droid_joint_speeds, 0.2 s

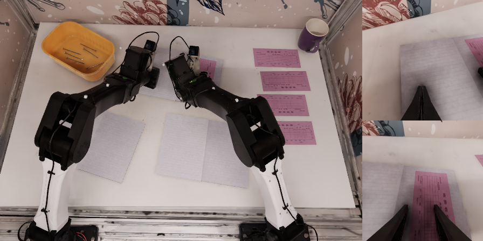R joints 32 137 99 -16 34 28, 531 -89 19, 70 -21 -68, -19 -98 10, 46. L joints -23 135 93 -1 0 0, 553 63 18, 66 -28 -69, -39 -92 0, 0. Camera -1 -3 854, 39 -4 -92, -2 -100 3

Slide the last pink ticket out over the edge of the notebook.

[-0.12, -0.16, -0.28, 0.16, -0.08, -0.10, 0.47, 0.00, 0.00, 0.00, 0.00, 0.00, 0.00, 1.00]
